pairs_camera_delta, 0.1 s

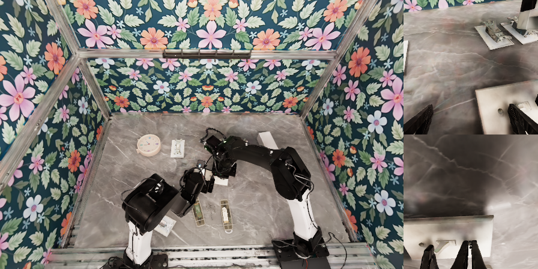R 97 197 969, -1 63 78, 98 16 -12, 5. L 3 183 980, 29 -36 89, 94 26 -20, 91. Camera 923, 2 -61 -79

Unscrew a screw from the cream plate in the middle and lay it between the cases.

R: position x=+0 y=-1 z=-1 rotation rx=+0.7 ry=-20.8 rz=-26.2 grip=-5 | L: position x=-5 y=+11 z=+5 rotation rx=-2.0 ry=-1.4 rz=+1.5 grip=+1
